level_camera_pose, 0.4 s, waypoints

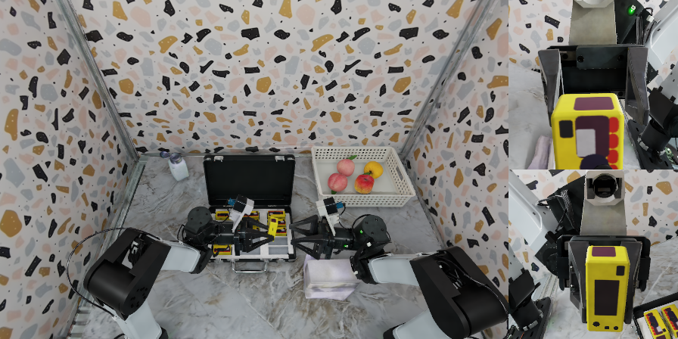R 108 660 371, -100 -6 7, 4 37 93, 59. L 41 673 378, 100 -5 -4, -6 -37 -93, 25. Camera 873, 0 74 67, 100 0 0
R527665343400494507504537593059 L510668344600495496494463407025

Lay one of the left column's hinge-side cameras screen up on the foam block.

R527664344401494508505536593060 L511666345600491497494465406017
